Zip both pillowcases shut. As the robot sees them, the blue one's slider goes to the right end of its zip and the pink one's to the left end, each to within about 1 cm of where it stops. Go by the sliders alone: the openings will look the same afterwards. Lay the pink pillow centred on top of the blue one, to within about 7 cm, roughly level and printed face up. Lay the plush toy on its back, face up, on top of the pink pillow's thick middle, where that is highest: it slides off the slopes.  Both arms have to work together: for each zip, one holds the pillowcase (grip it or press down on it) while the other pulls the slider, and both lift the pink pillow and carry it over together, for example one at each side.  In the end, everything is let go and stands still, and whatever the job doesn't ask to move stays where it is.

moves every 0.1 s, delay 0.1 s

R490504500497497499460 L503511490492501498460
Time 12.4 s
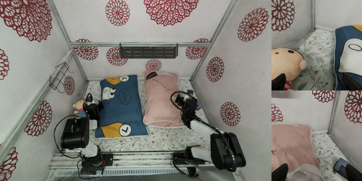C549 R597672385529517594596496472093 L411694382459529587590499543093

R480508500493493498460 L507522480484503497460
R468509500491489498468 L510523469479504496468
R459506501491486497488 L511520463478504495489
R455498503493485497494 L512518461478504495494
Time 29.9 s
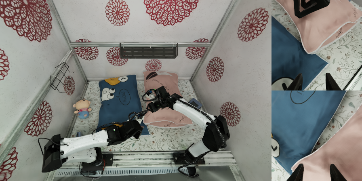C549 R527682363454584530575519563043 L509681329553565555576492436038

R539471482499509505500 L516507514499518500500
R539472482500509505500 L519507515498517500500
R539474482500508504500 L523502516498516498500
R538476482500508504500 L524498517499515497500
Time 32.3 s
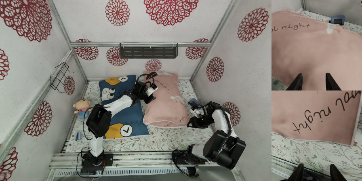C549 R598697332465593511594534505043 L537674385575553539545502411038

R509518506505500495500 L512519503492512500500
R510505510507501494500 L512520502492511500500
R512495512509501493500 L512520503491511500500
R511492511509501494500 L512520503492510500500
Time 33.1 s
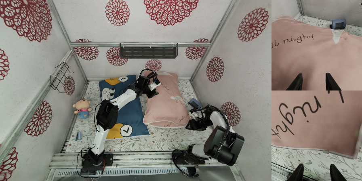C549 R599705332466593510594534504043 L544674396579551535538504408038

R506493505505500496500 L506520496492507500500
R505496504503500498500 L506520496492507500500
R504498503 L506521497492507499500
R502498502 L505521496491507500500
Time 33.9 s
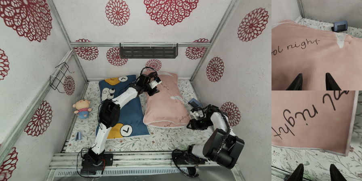C549 R601703333469594515595531505043 L546673400580550535537506407038

L503522489491506500500
L502521490491506500500
L501516492493504500500
L500509494495503500500
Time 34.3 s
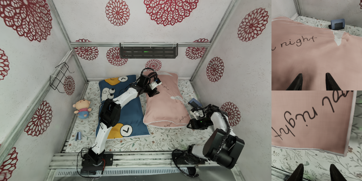C549 R601703334469594515595530506043 L546677399581552529533501406038

L500502496
L501500497
hold
hold
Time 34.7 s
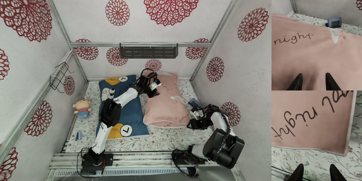C549 R601703334469594515595530506043 L546678397581552526531498405038

hold
R500508503 L500509501500499500526
R500515507 L499517501500499500526
R500514507 L499516501501499500513
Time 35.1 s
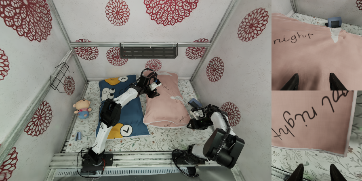C549 R601703334469594515595531506043 L546680397581553525531497405057

R500513508 L501514503
R498511507 L502510505503499498500
R496511507 L502513504503499498500
R496510504 L501513503
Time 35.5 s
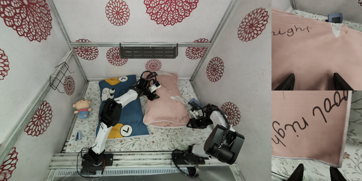C549 R602706337469594516595530506043 L546684397581552525531498405064

R496507503 L500515503
R496506502 L500517502
R496506502 L499520501
R496506502 L499523501498498502500
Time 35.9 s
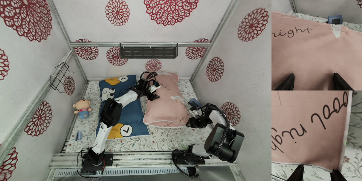C549 R602707338470594516595530506043 L546684397583549526530499405064

R496505502 L498525501498498503500
R496504502 L498527500497498504500
R496503502 L498526500497498504500
R497503501 L497526499496498504500
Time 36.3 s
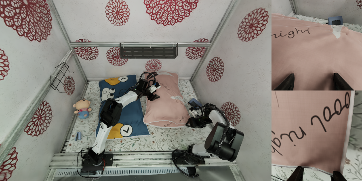C549 R602708339469594515595530506043 L547685398584548527530501405064

R497503501 L497526499496498504500
R497503501 L497526499496498505500
R497502501 L497527499495498505500
R497502500 L497527499495498505500
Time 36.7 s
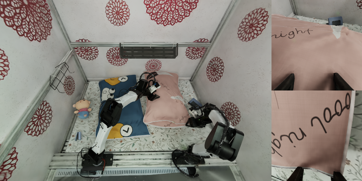C549 R602708339469594515595530506043 L547685398584547527530501405064

R498502499 L497526499495498505500
R498502498 L497525499495498505500
R498502498 L496525499495498505500
R498502498 L496524499495498505500
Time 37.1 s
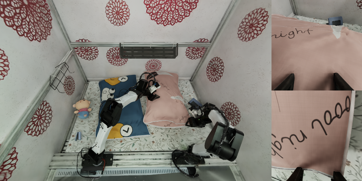C549 R602708340470594516595530505043 L547685398584547527530501405064

R498501498 L496525498495498505500
L497525498495498505500
L496524498495498505500
R499500500500500500495 L496524499495498505500
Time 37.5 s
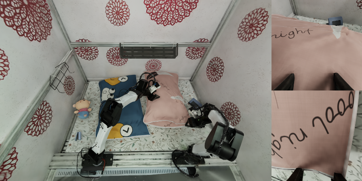C549 R601708339469594515595530505043 L547685398584547527530501405064

R500500500500500500495 L496525499495498505500
R500500500500500500494 L496525499495498505500
R500499500500500500494 L496525499495498505500
R500500500500500500494 L496524499495498505500
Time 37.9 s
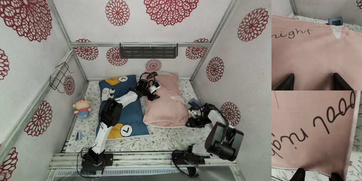C549 R601708339469594515595530505035 L547685398584547527530501405064

R500500500500500500494 L496524498495498505500
R500500500500500500494 L496524498495498505500
R500500500500500500494 L496525498495498505500
R500500500500500500494 L496524499495498505500
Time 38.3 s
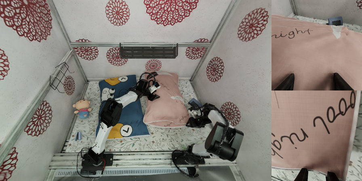C549 R601708339469594515595531505026 L547685398584547527530501405064

R501500500500500499494 L496524499495498505500
R501500500500500499495 L496524499495498505500
R501500500500500499495 L496524498495498505500
R501500500500500499507 L496524498495498505500
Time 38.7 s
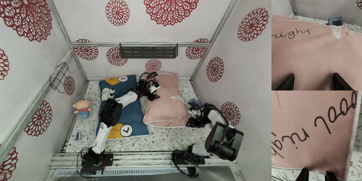C549 R601708339469594515595531505025 L547685398584547527530501405064

L496525498495498505500
R495499503501503499500 L496524499495498505500
R489499507503506500500 L496524499495498505500
R479498509507507499500 L496524498495498505500
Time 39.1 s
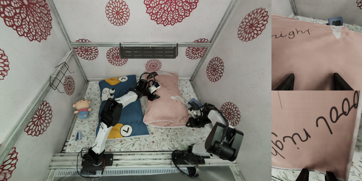C549 R600708339469594515595531505025 L547685398584547527530501405064

R474497510511508499500 L496524498495498505500
R470497510512508499500 L496524498495498505500
R469497510513507500500 L495524498495498505500
R469496510513507499500 L495524498495498505500
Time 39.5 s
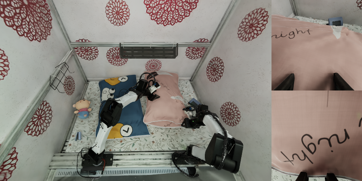C549 R591708339472593524596528503025 L547685398584546527530501405064

R470496511514507499500 L495524498495498506500
R470495511514507498500 L496524498495498506500
R471495512514508498500 L495524498495498506500
R471494513515508498500 L495524498495498506500
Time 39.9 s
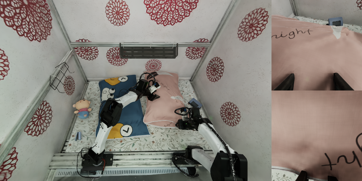C549 R579708340474590535597526504025 L547685398584546527530501405064

R472493514516509499500 L495524498495498506500
R471492515517509499500 L495524498495498506500
R470490515518508500500 L495524499495498506500
R466491513517507501500 L495524499495498506500
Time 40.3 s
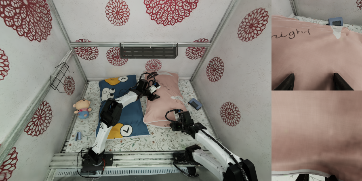C549 R568707340478585547597522506024 L547685398584546527530501405064

R463491511516506502500 L495524498495498506500
R460492509511504503500 L495524498495498506500
R458492507506502504500 L495524498495498506500
R455492506503501504500 L495524499495498506500
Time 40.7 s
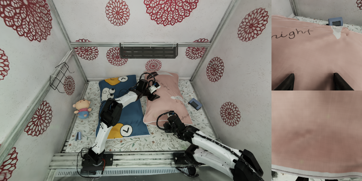C549 R556707340479580557598519509024 L547685398585546527530501405064

R452492505501501504500 L495524498495498506500
R451492504501500504500 L495524498495498506500
R451493503501500503500 L495524498495498506500
R452495502 L495524498495498506500
